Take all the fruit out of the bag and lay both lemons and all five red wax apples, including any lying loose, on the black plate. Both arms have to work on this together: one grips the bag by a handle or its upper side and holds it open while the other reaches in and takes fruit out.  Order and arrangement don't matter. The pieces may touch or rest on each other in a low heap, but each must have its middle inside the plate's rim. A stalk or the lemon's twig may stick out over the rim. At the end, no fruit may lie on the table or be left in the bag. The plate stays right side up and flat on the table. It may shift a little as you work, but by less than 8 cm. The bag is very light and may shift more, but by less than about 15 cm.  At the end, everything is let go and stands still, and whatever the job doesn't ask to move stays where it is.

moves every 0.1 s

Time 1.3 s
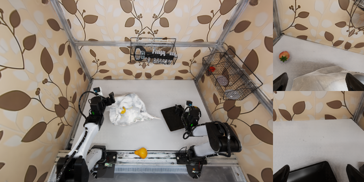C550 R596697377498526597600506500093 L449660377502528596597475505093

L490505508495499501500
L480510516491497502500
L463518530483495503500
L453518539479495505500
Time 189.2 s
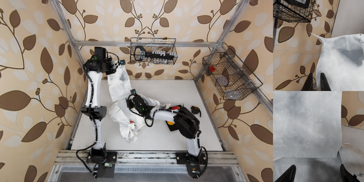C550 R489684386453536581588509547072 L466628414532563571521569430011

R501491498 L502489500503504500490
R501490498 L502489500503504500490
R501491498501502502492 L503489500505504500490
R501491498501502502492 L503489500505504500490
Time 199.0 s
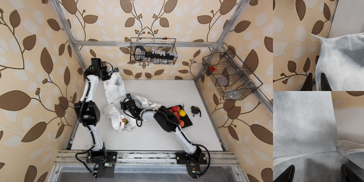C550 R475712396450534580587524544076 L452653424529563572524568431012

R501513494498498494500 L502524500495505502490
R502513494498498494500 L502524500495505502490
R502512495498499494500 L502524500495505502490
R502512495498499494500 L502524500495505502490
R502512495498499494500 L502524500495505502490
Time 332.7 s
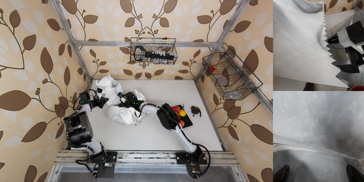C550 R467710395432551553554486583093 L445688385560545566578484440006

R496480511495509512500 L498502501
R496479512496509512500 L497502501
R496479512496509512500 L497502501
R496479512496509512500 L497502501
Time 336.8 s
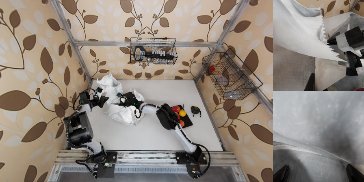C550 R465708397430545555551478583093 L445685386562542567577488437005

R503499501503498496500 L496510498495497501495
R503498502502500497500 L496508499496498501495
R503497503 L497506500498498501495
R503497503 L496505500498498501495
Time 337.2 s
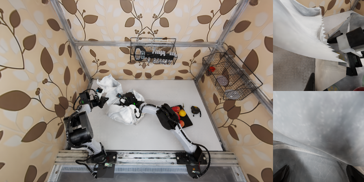C550 R465708396430546555549474584093 L445686386561543566577487437005

R503497503 L497505500
R503497503 L497505500
R503497503 L497504500
R502497503 L496504500
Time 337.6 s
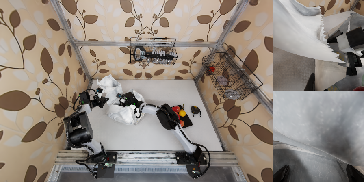C550 R465708396431547555549474583093 L445686386561544566577486438005

R502497502 L496504501
R501497502 L496504501
R501497502 L497504501
R500497502 L496503501
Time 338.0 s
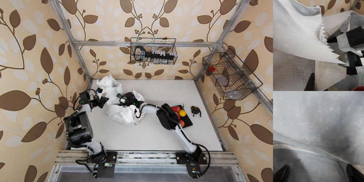C550 R466709396432547555549474583093 L445687386561544566577486438005

R500497502 L496503501
R500497502 L496503501
R500496501 L496503501
R500497501 L497503501
R500497501 L497503501
R500497501 L497503501
R499497501 L497502501
R500497501 L497502501
R498498499 L497502501
R496499497 L497502501
R494499494 L497502501
R491499491 L497502501
R489499488 L497502501
R486499485 L497502501
R485498483 L497502501
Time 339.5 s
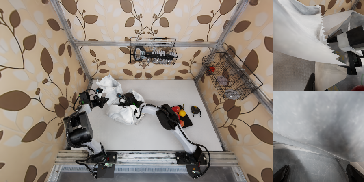C550 R466709397434548558552473581093 L445687386561544566577486438005

R483497481500497502500 L497502501
R483495481500496502500 L497502501
R482492480500495502500 L498502501
R482490480500494502500 L498502501
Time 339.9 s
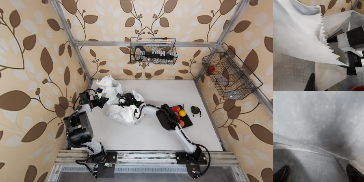C550 R466709397435548560553472580093 L445687386561544566577486438005

R482488480499494502500 L498502501
R482488480499494503500 L497502501
R481488481500494503500 L497502501
R481488481500493503500 L497501501
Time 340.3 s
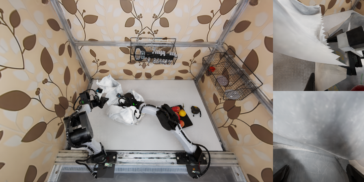C550 R467709397436549560554473580093 L445687385561544566577485438005

R481488481500493503500 L497501501
R480488481500493503500 L497501501
R480488481500493504500 L497501502
R483488485501494504500 L497501502
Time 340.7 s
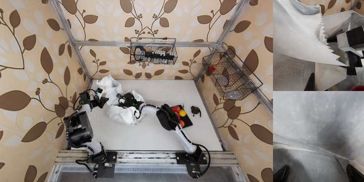C550 R467709396436549560554472580093 L445687385561544565577485438005

R483488486501494504500 L497501502
R484488486501494504500 L497501502
R485488487501495504500 L497501502
R488489490500495504500 L497501502
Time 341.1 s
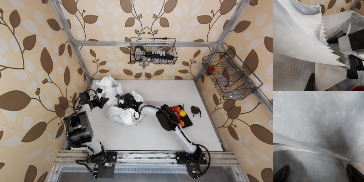C550 R464705394433547558552474581093 L445688385560545566578485439005

R491490494500496503500 L497501503
R501512500499499497500 L500497503
R515564504492502485500 L501491505504501499495
R521610503485504476500 L501491505504501499495
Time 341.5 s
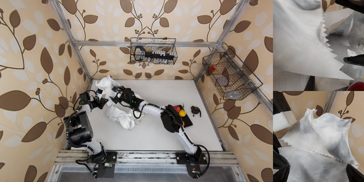C550 R456676392422521559554474580093 L444690384559548565579485440005

R521618501483504474500 L501491505504501499495
R519608500484503475500 L501491505504501499495
R515583498487502480500 L501492504503501499495
R511553496491501486500 L501492504503501499495
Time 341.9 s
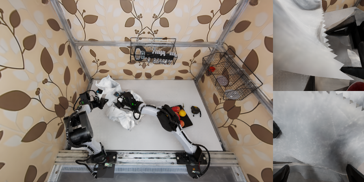C550 R460699393428539558552474582093 L444690385559548565579485440005

R507529495494500491500 L501492504503501499495
R503515495496500495500 L501493504503501500495
R502510496497500496500 L500493504503501500495
R501507497498500498500 L500493503503501500495
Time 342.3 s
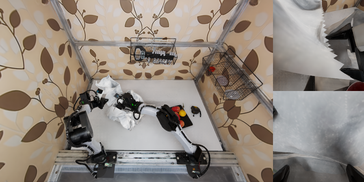C550 R462704393431545557551474582093 L444690385559548565579484440005

R500504499 L500493503
L500493502
L500493502
R499498501 L500493502
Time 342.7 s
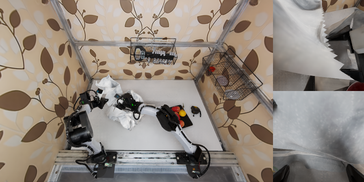C550 R463705393432546557551474582093 L444690385559548565579484440005

R499497501 L500494502
R498497501 L500494502
R498497500 L500494502
R498497501 L500494502
R499496501 L500495501
R499496501 L500496501
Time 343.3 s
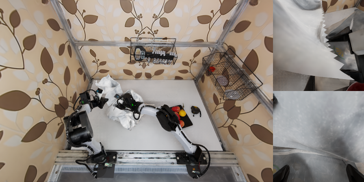C550 R463705393432547557551474582093 L444689385559547566579485440005

R499496501 L501496500
R498496500 L501497500
R499496501 L501497500
R499496500 L500497500
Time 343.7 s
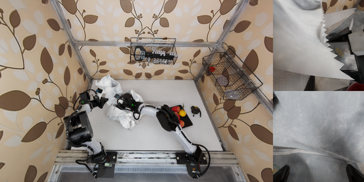C550 R463705393432546557551474582093 L444689386559547566578486440005

R499497501 L500498499
R499498500
R499498500
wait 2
R501490496
R503481492
R513474486498499500500
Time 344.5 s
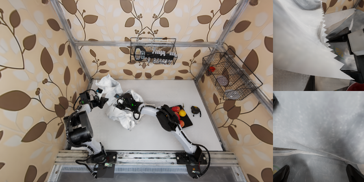C550 R463705392432546557551474582093 L444689386560546566578485439005

R522466479495499499500
R533461473492498499500
R540458473491498500500
R545467468487497500500
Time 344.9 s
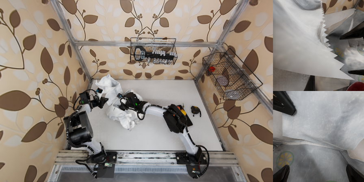C550 R471695385431550552548478585093 L444688386560546566578486439005

R549478466484498498500
R549489460480497496500
R547494453478496496500
R539496455479496496500
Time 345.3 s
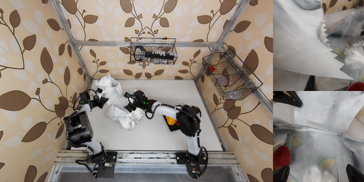C550 R485689376431558543546491588093 L444688386560546566578486439005

R533498459481496496500
R522501472486497497500
R516505480490498497500
R512506486493499497500
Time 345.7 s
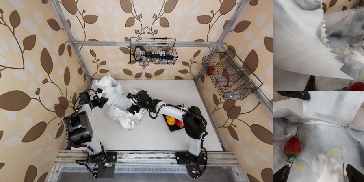C550 R489689370430563535544499590093 L444688386560546566578486439005

R510504488495500498500
R509501490496500498500
R509501490497500498500
R507497493
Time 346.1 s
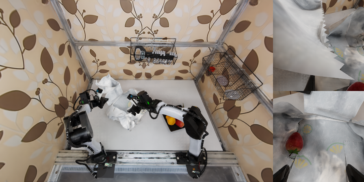C550 R491690368431565532544501590093 L444688385560546566578486439005

R504496495
R502497498
hold
R500503499
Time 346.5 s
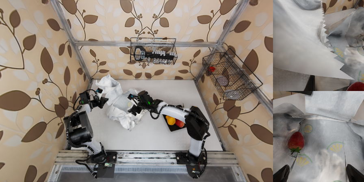C550 R492689367431565532544502590093 L444688385560546566578486439005

R500502500
hold
hold
R499513498497498504494
R498526495493495507494
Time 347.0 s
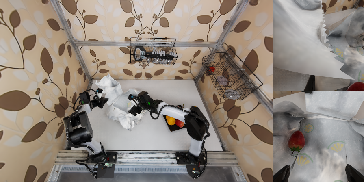C550 R492691366431565530543504590089 L444688385560546566578486439005

R489538489490492512491
R478541486489491515494
R464536481490491515494
R456528478491491514500
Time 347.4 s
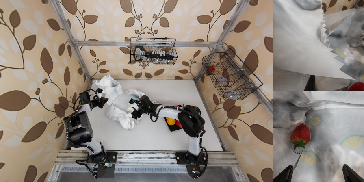C550 R491703363424562520538518591081 L444688385560546566578486439005

R455514478495493513500
R459507481497494511500
R472502491499497508500
R482500499500498506500
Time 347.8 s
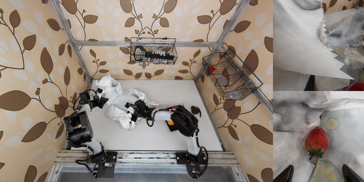C550 R481707355418557511530527591079 L444688385560546566578486439005

R488499504501499504500
R490499504501499503500
R491501504
R492502504
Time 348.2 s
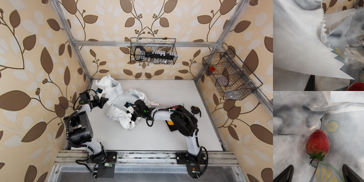C550 R479706356417555511530527592079 L444688385560546566578486439005

R493503503
R496501501
R497500500
R498499499
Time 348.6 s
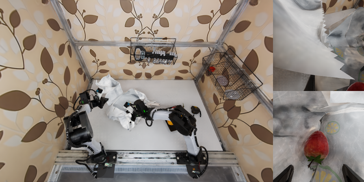C550 R478707356417554511529527592079 L444688385560546566578486439005

hold
hold
hold
hold
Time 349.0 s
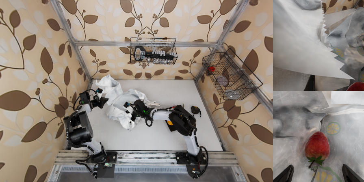C550 R478707356416554511529527592079 L444688385560546566578486439005

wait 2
R493506501
R486511502
R479516502
R477518502
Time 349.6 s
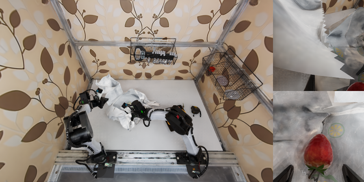C550 R473710356416554509527528592079 L444688385560546566578486439005

R479515504
R481513506
R489507506501503500460
R496506502500502499460
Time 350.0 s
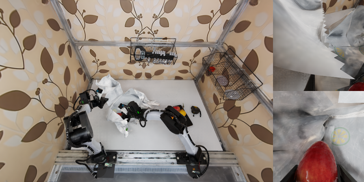C550 R466714357416553509527528592058 L444688386560546566578486439005

R501505500500502499466
R502502503501502499473
R502502503501502499474
R503502503501502499474
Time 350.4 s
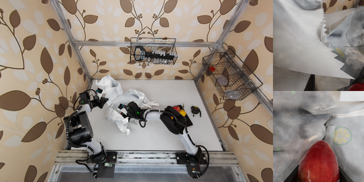C550 R466714357416553509527528592054 L444688386560546566578486439005

R511495501
R519487499
R531478499500502499490
R538467499500503498490
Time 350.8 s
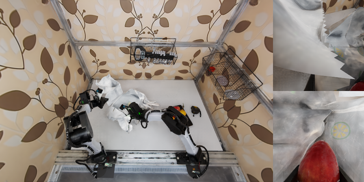C550 R471713355417554510529528592054 L444688385560546566578486439005

R545459510502507497490
R548455517504510496490
R553457521505514494490
R557462521505516491490
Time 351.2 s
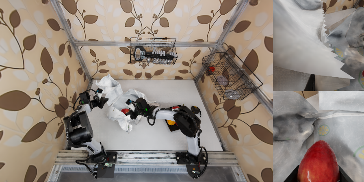C550 R482701360419555519538525589054 L444688385560546566578486439005

R561464515505518489490
R563464510505520488490
R564462504504520487490
R563461501504521487490
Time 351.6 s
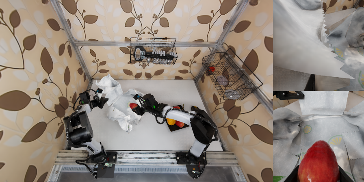C550 R499686365430559539557514581054 L444688385560546566578486439005

R554470499502518488490
R548482498500516490490
R534497497498511491490
R524504498497507493490
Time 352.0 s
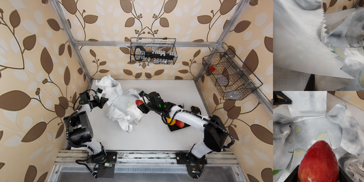C550 R509678365439562549567508574054 L444688385560546566578486439005

R516504497498504495490
R513501498499502498490
R511499498
R510498498
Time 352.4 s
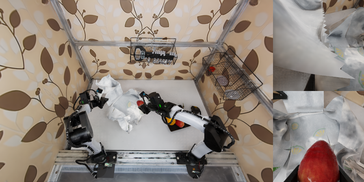C550 R512680365442565549569507572054 L444688385560546566578486439005

R508497498
R504496499
R502498499
hold
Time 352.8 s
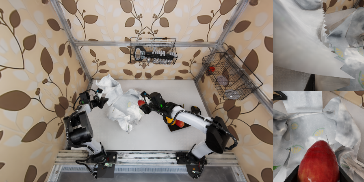C550 R513679365442565550570507571054 L444688385560546566578486439005

R501502500
hold
hold
hold
hold
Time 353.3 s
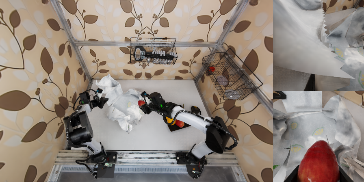C550 R513679365443565550570507571054 L444688385560546566578486439005

R511500498500501499490 L500500500500500500527
R523501496 L501500500500500500527
R544502492499503498490 L500500500500500500520
R558501490499503498490
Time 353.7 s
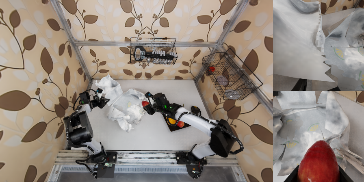C550 R523680364446566552573507568054 L444688386559546566578486439031

R566501486499502497490 L494496494
R568503484499501497490 L489492487
R568505482498500496490 L483485480500499500508
R567508480497498496490 L481482475500500500508
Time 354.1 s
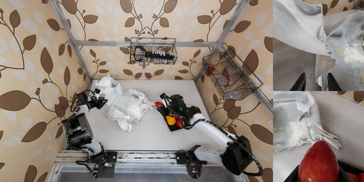C550 R549679361452567557579505561054 L440685382558545568579487441036

R566509479496497496490 L486474472499499501507
R565511478496496496490 L491468472499498502500
R563511477496495497490 L496461473500496503500
R561512476495494497490 L497458474500495503500
